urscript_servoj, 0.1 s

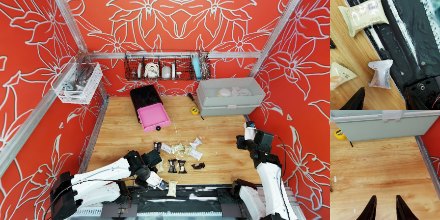R joints -17 45 35 -30 -9 -8, 264 -360 160, 76 -7 -64, -9 -100 0, 31. L joints -58 59 39 -63 10 59, 58 152 74, -10 -19 -98, -88 47 0, 56. Camera -122 69 874, 64 0 -77, 0 -100 -1
servoj([-0.3016, 0.7883, 0.6046, -0.5266, -0.1651, -0.1439]) # right
rq_move(169) # right
servoj([-1.0123, 1.0349, 0.6775, -1.1032, 0.1809, 1.0361]) # left
rq_move(101) # left

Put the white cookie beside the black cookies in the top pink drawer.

rq_move(172) # right
servoj([-0.9815, 1.0799, 0.6286, -0.9697, 0.1844, 1.1156]) # left
rq_move(99) # left
